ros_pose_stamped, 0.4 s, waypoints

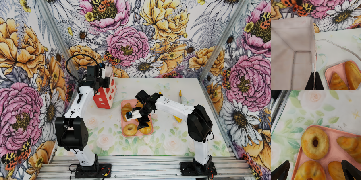R 253 57 107, -18 51 -84, 94 33 -1, 93. L 487 247 256, 75 -25 -61, -24 -97 10, 3. Camera -137 72 888, 65 -2 -76, -2 -100 1
right_pose: {position: {x: 0.2528, y: 0.0572, z: 0.1069}, orientation: {x: -0.557, y: -0.782, z: -0.159, w: 0.231}}
right_gripper: {position: 0.0930}
left_pose: {position: {x: 0.4868, y: 0.2474, z: 0.2563}, orientation: {x: 0.893, y: -0.086, z: 0.430, w: 0.099}}
left_gripper: {position: 0.0028}

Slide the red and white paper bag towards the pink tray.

right_pose: {position: {x: 0.2526, y: 0.0574, z: 0.1071}, orientation: {x: -0.557, y: -0.782, z: -0.159, w: 0.231}}
left_pose: {position: {x: 0.4851, y: 0.2471, z: 0.2595}, orientation: {x: 0.892, y: -0.085, z: 0.431, w: 0.102}}
left_gripper: {position: 0.0000}
